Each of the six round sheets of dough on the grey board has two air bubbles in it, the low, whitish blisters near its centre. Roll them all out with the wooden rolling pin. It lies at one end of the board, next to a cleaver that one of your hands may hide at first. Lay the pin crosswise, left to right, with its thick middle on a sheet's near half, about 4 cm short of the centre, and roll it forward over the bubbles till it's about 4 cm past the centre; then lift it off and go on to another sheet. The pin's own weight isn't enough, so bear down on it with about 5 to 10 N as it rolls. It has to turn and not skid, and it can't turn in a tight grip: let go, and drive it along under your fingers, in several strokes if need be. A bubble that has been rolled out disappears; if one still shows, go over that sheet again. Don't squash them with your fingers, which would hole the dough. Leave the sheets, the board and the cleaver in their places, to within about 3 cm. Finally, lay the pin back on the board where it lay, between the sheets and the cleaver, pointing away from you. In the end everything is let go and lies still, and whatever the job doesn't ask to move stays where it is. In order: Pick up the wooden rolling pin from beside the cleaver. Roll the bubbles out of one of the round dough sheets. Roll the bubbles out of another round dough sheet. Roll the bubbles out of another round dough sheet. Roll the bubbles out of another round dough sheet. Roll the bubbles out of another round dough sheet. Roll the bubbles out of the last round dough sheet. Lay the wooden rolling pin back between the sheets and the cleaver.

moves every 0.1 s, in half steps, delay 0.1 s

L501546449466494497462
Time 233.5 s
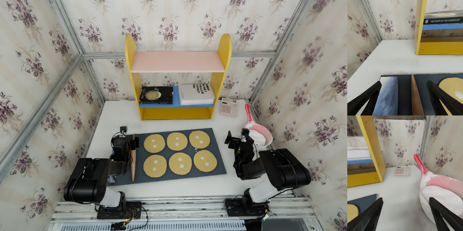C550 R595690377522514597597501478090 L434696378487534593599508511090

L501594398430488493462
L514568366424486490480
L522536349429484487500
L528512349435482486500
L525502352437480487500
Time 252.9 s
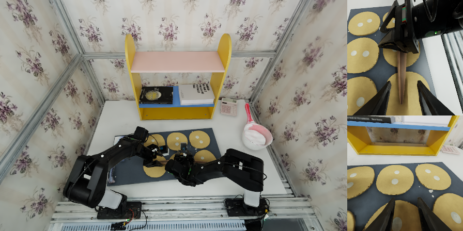C550 R516703357503539592600497498042 L486702341567575500498502400050

R471480433505494515500 L500510529497504495500
R486534442501494504500 L500512529497504495500
R511588468486492487500 L500512529497502495500
R527632477471484471500 L500512529495502495500
R523604509474486476500 L498514528495502495500
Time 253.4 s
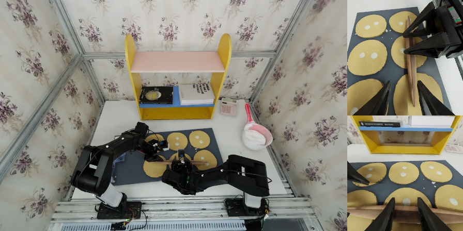C550 R511704347496538592600500504042 L487702348569573500497502400050

R516578538476486479500 L498514530495502495500
R520580559474488476500 L496514520495502497500
R525582567473486472500 L498514512494502499500
R536590561469490465500 L495514503
R547600557466492458500 L496516499494500499500
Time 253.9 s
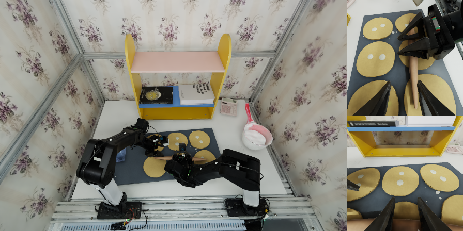C550 R513705360499536593600502501042 L488702355570571500496504400050

R518518549482492480500 L499518504496498499500
R487434542498490500500 L503520513500494498500
R514422521500490502500 L515542505498496500500
R544412515504494509500 L528564494492498500500
R557432512504498511500 L527578477485500503500
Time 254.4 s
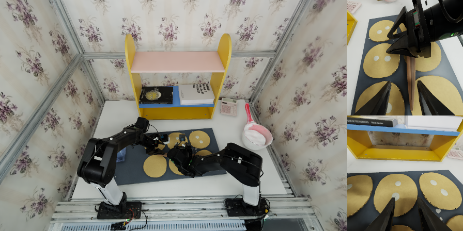C550 R515700369500538592600497501042 L489702358572570503497508400050

R558470506 L523576470483502504500
R526494503 L508554479489498504500
R508496502497494505500 L499538487491498504500
R495484505500496508500 L495530487493496505500
R493482505500496510500 L493530486491498504500
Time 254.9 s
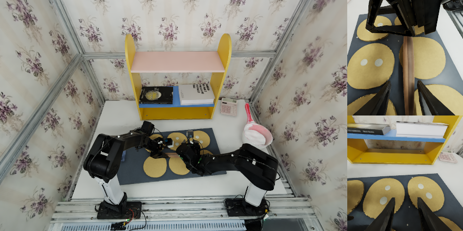C550 R524697370501538592600497500042 L494708356572570500495504400050

R495480505502496511500 L493530484491498504500
R495480505502496511500 L491530484491498504500
R495482505502498509500 L493528484491498504500
R497490503501498506500 L494518491493498503500
R498496502 L497508497
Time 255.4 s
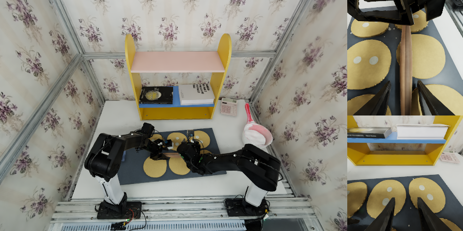C550 R524694370499538592600500501042 L493712354571570497496500400050

hold
hold
hold
hold
hold
R508506500498504498500 L500500500500500502460
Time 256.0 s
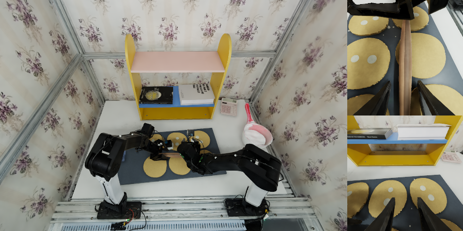C550 R523694370498538592600501502042 L493712354571571498496500400050

R515510497497506495500 L500500500500500502460
R512498480498506498500 L502476509500492502468
R508486463 L504450519500486502478
R535488432 L536442512502480500478
R560498409499502494500 L567438502508480500478
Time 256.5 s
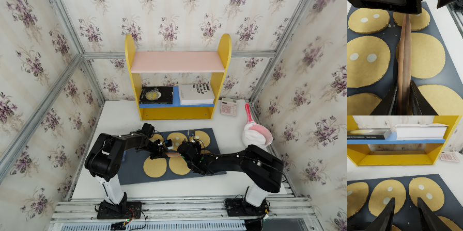C550 R524692367497538592600503502042 L493711354569573499502497400022

R604512397498504489500 L611442479511482494490
R626514400500508490500 L631456460510482492490
R620512409503504495500 L636476447508486490490
R608512417504500499500 L636484445508490490490
R587524445 L606492463508490490490
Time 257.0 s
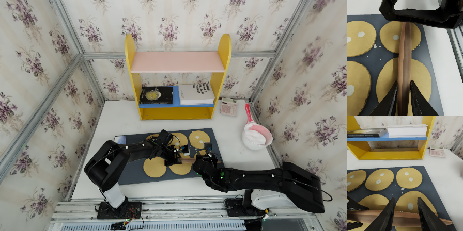C550 R542692348494538592600504504042 L515709341567574500502498400022

R572532468502506492500 L578502480506492491490
R546530487501508488500 L542502505504490491490
R528520494501508488500 L523494519506490491490
R515506497502506492500 L516482520508494491490
R513504499502506492500 L515482517508496491490
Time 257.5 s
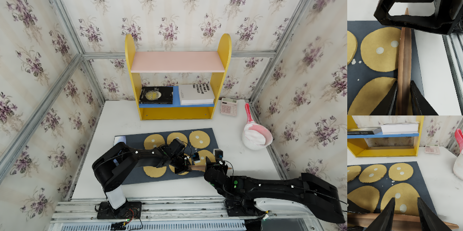C550 R552695343494538592600504504042 L525711335567574501504498400022

R511504498502504492500 L515482515508498491490
R511504498502504492500 L515482515508498491490
R509504498501504494500 L514484511506500493490
R506504499 L510486508505500495490
R504502499 L507490506
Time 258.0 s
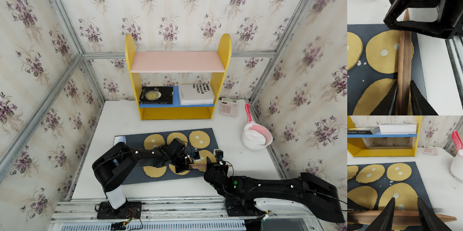C550 R553696342497537593600502503042 L526710336569573503505500400022

L505492503
L503492503
L503494503
L502494502
L502494502
L502494500
L502494500
L502494500
L502494502
L502496502
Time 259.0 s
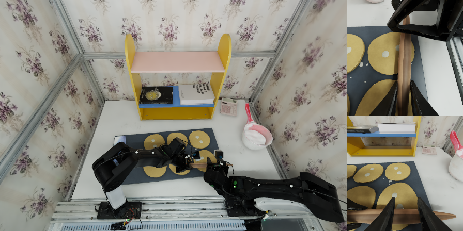C550 R553696342498537593600501502042 L527710337569572504505501400022

hold
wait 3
R496502501 L504510499
R494504501501498504500 L509522498
R498510502501500504500 L508520500
R502516500500502502500 L506520499
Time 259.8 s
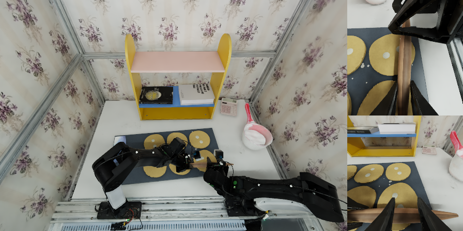C550 R553696343497536593600503502042 L528710337570571505505502400022

R498518502500504502500 L495524493495500503530
R489512502501506506500 L490526488492502507530
R469514504503504507500 L476506489492502507525
R448512503504502509500 L464486488492502507500
R454518505505500507500 L461466492495500503500
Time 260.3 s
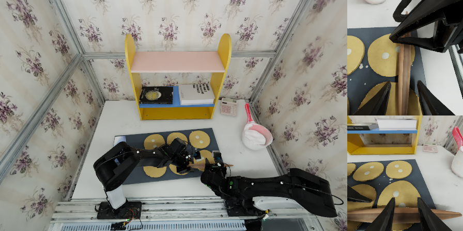C550 R550701342498538592600500502042 L527710336569572504505501400051

R468524505505502507500 L461450502500500498500
R483550492491490496500 L470472498
R486576479477476485500 L477500491495504503500
R497566503479478485500 L482518488492506507500
R512560531481484482500 L483520492492508507500
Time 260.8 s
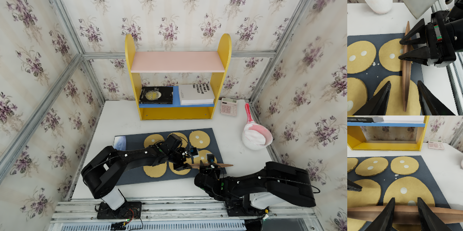C550 R545705342495538592600500505042 L524701337572570506506503400051

R520562551478488479500 L485520505492508507500
R523566556474488476500 L486518516493506505500
R537588538465490464500 L487522522492506507500
R552608523455492452500 L485528521492508507500
R537520528477502475500 L483530521490508508500
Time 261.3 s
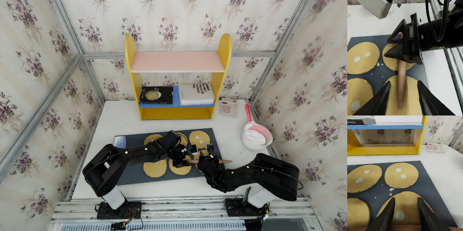C550 R547705359501538593600501498042 L523700342572569506504504400051

R523432538498510500500 L484530519491508506500
R499418487508502510500 L486530519491510506500
R465416454519494525500 L486530517491510506500
R471498436508490510500 L486528517491510506500
R494568441497492495500 L484528517491508506500
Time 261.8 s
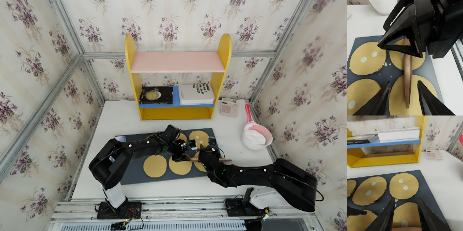C550 R543692356494532594600509503042 L523700350572570504501505400051

R526628454478490471500 L484530517489508506500
R532644458466482460500 L484532517489508506500
R519598496471484471500 L486532517489508506500
R515576526474486476500 L486530517489508506500
R519578545470488475500 L487528512489506506500
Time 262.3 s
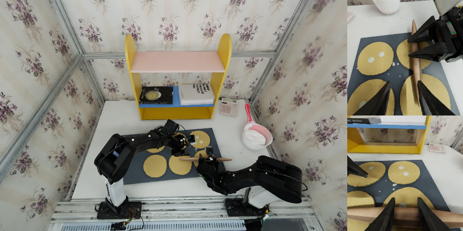C550 R546705355498537593600501502042 L522700357572570503499505400051

R520582551469486473500 L488528508489504504500
R532598542460488467500 L489530496489504504500
R545616530453492461500 L490530492489504504500
R514528532474488480500 L495528495491502502500
R482442535497484497500 L500528502494500501500
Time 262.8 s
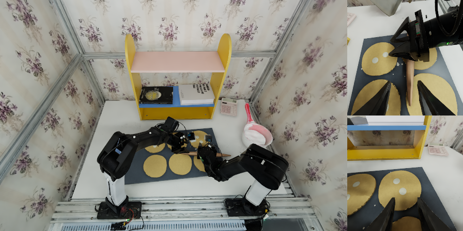C550 R547706372502540592600500498042 L522700359572570502498506400051

R511424517502484500500 L513550499491500502500
R542412521510492508500 L524572493491502504500
R563452513505498505500 L527580487489502506500
R557498500497498497500 L522574482489502506500
R528526492491494494500 L513550488491500504500
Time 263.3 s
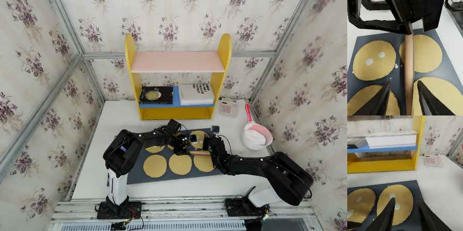C550 R555691375500534594600504499042 L526707359571570500496504400051

R509524494491492494500 L501534494493498505500
R499512496497492497500 L497528495493498505500
R500508498498494500500 L495530495493498505500
R500506498 L493530494493498505500
R500506498 L493530494493498505500
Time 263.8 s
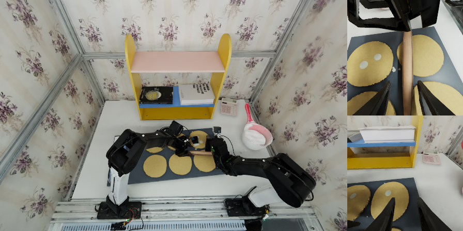C550 R557694374500537593600502500042 L528709359572570500496504400051

R500504500 L493528492492498507500
L493520492495498505500
L495512493
R500496502 L495506495
L495506495
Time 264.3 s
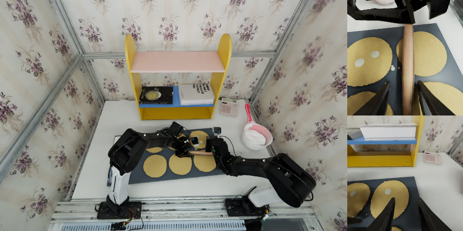C550 R557694374498538592600502502042 L527712359571571499497502400051

L495506495
L495506493
L497504495
hold
hold
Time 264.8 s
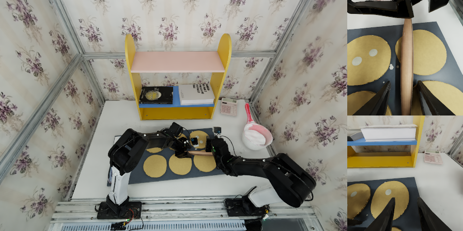C550 R557694374498538593600502502042 L527712358570571499497501400051

hold
R500504498497500497500 L500500498500502500460
R503510497495500497500 L500500500500502500460
R498496502498502498500 L498478498498500502467
R494482507500502500500 L497454497496500501479
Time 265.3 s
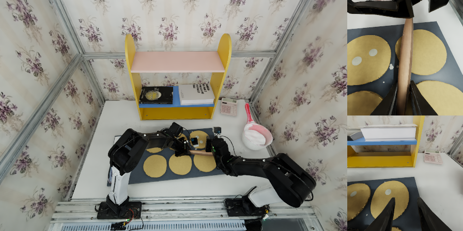C550 R557695374498538592600502502042 L527713358570571499497501400022

R483478515504502501500 L493446521498496500479
R469472522505500503500 L492440545503490497478
R460486524 L489450573508486493490
R455506521 L487462591510482492490
R461524512498500498500 L487484579508484493490
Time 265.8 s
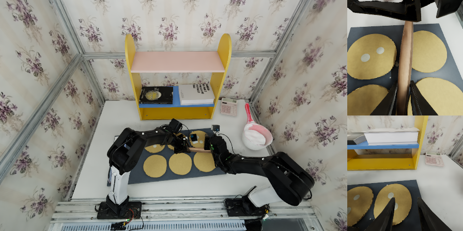C550 R553693377497538593600502503042 L524708365569572501502499400022

R470528508 L489508561503488497490
R482510508 L496508536501494496490
R486498509 L504494529503496495490
R490488508503504503500 L508478528508498491490
R490490508 L509476526508498493490
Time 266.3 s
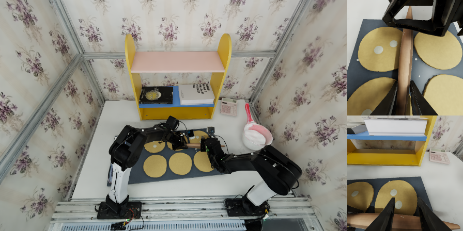C550 R550698377497539592600500503042 L522712369568574502507497400022

R491492506 L509478526508498493490
R491492506 L509478526508498493490
R493496505 L508480522508498493490
R498504502 L505488515505498495490
R500508498 L503494507
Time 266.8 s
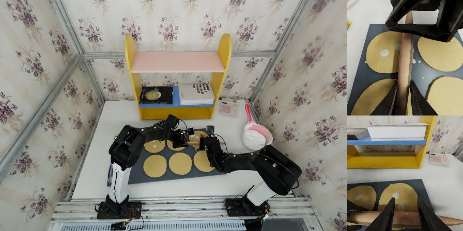C550 R549696378497537593600502502042 L522710372569572506508500400022

R502508498 L503496503
hold
hold
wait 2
R500500502502500502500 L500512498
R498502502 L498526498
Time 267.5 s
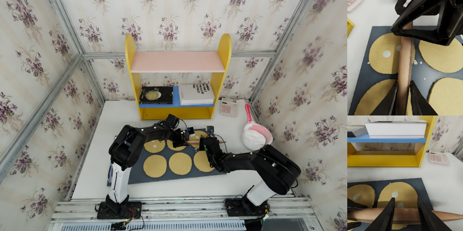C550 R549697378498539592600501502042 L523709372570571506508501400022

R503502503503502503500 L498524498
R507500504505506505500 L495522493
R493502503507508508500 L491518484493502503530
R479508502509508508500 L489520477491504504530
R463524500505504505500 L476500479491504504525
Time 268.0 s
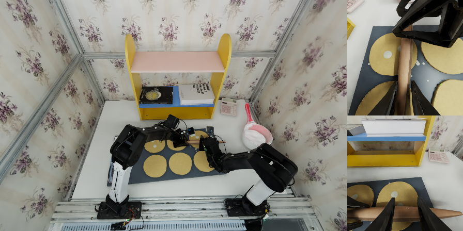C550 R549699378500539592600501500042 L524711373571571507508502400038

R455528501505500505500 L465480480493502505500
R485578474482494488500 L460464485495500505500
R516626446461488471500 L464446488500502502500
R526616473461490473500 L476450487
R527616498459490473500 L484466488502508502500
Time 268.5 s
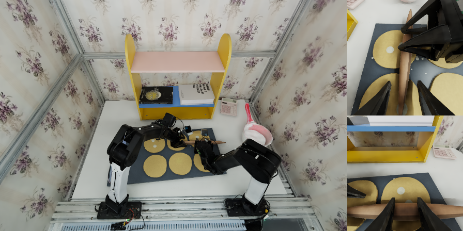C550 R543705378500538593600501499042 L519707374570571507510499400050

R524616520456488474500 L491482496499510504500
R525618526454488474500 L491490504497510503500
R532630513449488471500 L491498512497510503500
R536644502442490467500 L489514512493510505500
R521530519472496486500 L488526508490512508500
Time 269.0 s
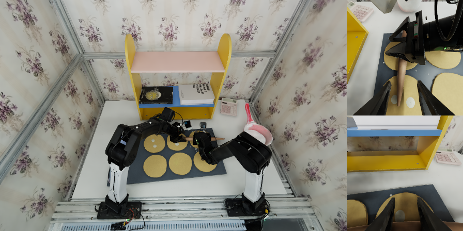C550 R544705393502537593600501497042 L519701379572569507507503400050

R506414540505502505500 L489524506490512508500
R497410485510498508500 L491518506491512506500
R486404450519496514500 L491516506491512506500
R490476432510494508500 L491518506491512506500
R497556430498494498500 L489520506491512506500
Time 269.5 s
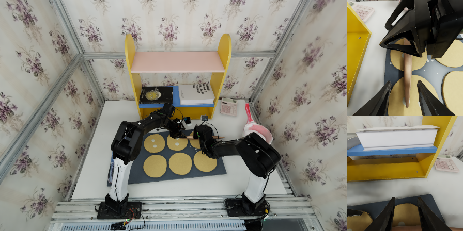C550 R542694392499534594600504499042 L519702386572570504502503400050

R521644429468492477500 L489522504489512506500
R542696419445488462500 L489520504489512506500
R532648464453490470500 L490518508491510506500
R529628496457492472500 L492518510491510506500
R525630516453490472500 L493518505491508504500
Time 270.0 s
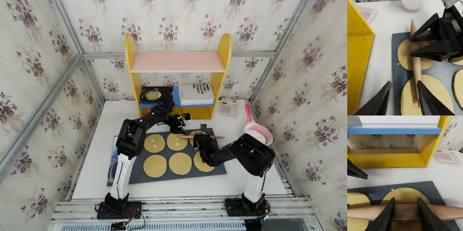C550 R543705391501537593600501498042 L520702394572570502498504400050

R526632522451488473500 L492518498491506504500
R531640519447490472500 L491520484489506504500
R534648513444492474500 L494518482491504504500
R511542523472490488500 L497518485493504503500
R489438532500486502500 L500520492495502503500
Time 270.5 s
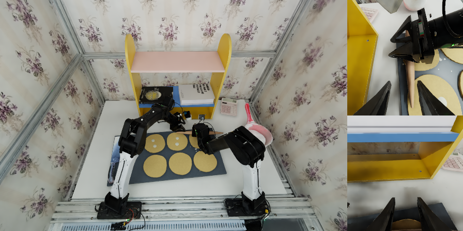C550 R544705406503538592600500497042 L520702396572570501497504400050

R517426514502490502500 L511542488493502503500
R548410514507494506500 L522564484493504505500
R561426511507498504500 L525570479491504504500
R557460502 L522570472489504506500
R527496489497494497500 L516550471491504506500
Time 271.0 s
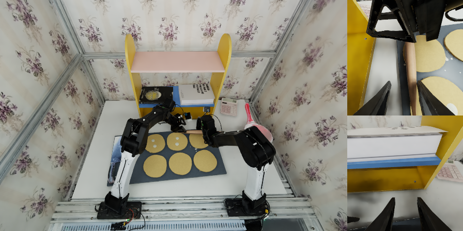C550 R552693412502536593600503496042 L522708397572569501497505400050

R509510486495492497500 L506538473491502506500
R499502487498492500500 L499532475491502506500
R500498490 L497532475488502508500
R500496490 L497532475488502508500
R502494492 L497532475488502508500
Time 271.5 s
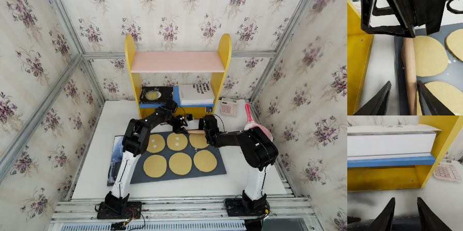C550 R552696410501539592600502498042 L524709397572569500496505400050

R501490494 L495528476491500506500
R502486498 L494522480492500507500
R502488500 L497514487495500505500
R502494502
hold
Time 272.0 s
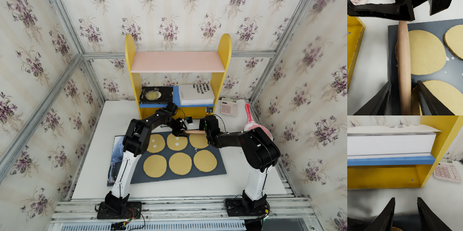C550 R553695409499539592600502501042 L523713393570571496495500400050

L499496504
L501496504
L501494504
L501494504
L501494504
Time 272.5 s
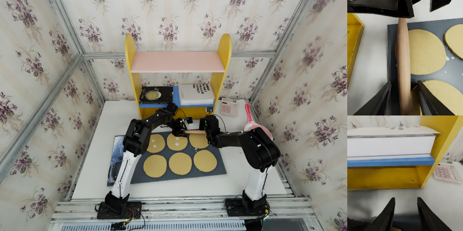C550 R553694410499538593600502501042 L523713394570572497495500400050

L501494504
L502494502
L502496502
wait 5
R502504498498502500500 L500498500500500498460
R504506499 L500498500500500498460
R508496483498508500500 L502472502502502498468
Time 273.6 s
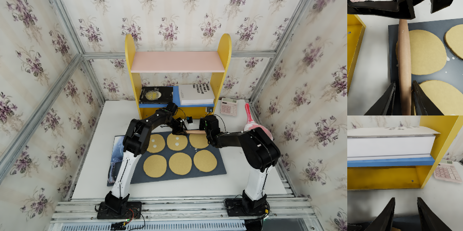C550 R553694410499538593600502501042 L523713394570571497496500400021

R511486470500510500500 L503446503505502497479
R489488436498512500500 L484440490507502495479
R467488413498512500500 L464442476509502494479
R422494397498508500500 L428452444507500495490
R404504394497506497500 L400454434509500494490
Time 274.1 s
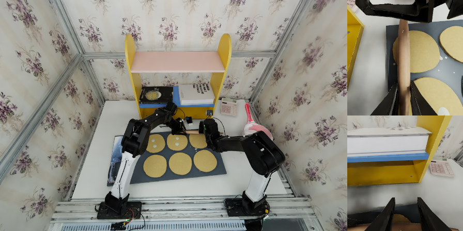C550 R547693398501538592600502498042 L519710388568573495496497400021

R395504396498506498500 L385458433514498493490
R397500396500508500500 L387460437517498489490
R397500409502506500500 L397474437515498489490
R390500421503502503500 L405484437513498488490
R418510454 L431496451510500490490
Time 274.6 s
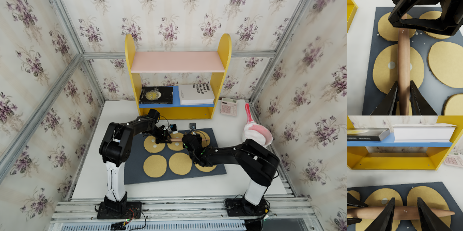C550 R521693378494538592600503505042 L494709373567574500503497400021

R448530475499506496500 L453502461508502491490
R486530491498508491500 L481494482508504490490
R502516500499510494500 L496484489508506490490
R502504500501508496500 L501480494508506490490
R500500500501506496500 L501478494506504491490
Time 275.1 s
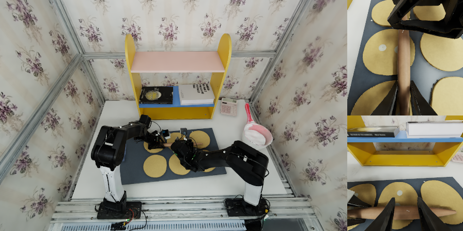C550 R514697374495538592600502505042 L488712369568574501504497400021

R498502500501504496500 L501478494506504491490
R498502500501504496500 L501478494506504491490
L501480494506504491490
R498504498 L501488496503502495490
R499504496 L502494498
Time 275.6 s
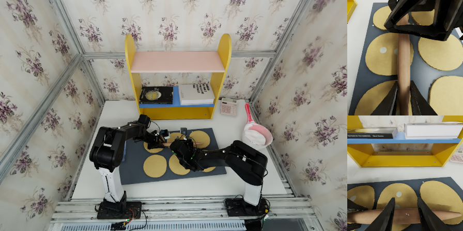C550 R515696375498538593600501502042 L488709369570571502502500400021

R498502498
hold
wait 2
R498502500 L494518499
R498504502 L490532500
R500508500502500502500 L490532500
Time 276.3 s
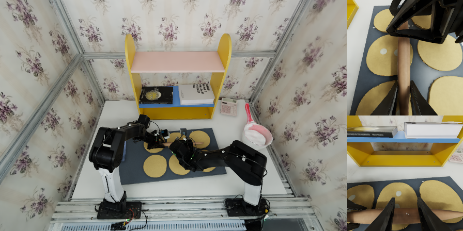C550 R515697375498538593600500502042 L488710368571571502502501400021

R500508500 L494526501
R489512502503502505500 L496524489494504501531
R480518500 L495526474487506501531
R465530499 L474506476487504501526
R459532500501500504500 L453488480487502503500
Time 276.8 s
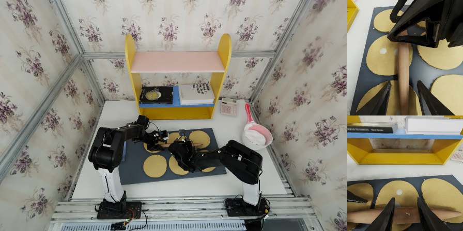C550 R513701375499538592600500502042 L487710368572570502500503400050

R485580483484492486500 L442474496493498505500
R516628464468484467500 L445458509499496506500
R526614491468486469500 L467464511
R529614516468486467500 L484480507497502505500
R527614536466486468500 L494498507494502507500
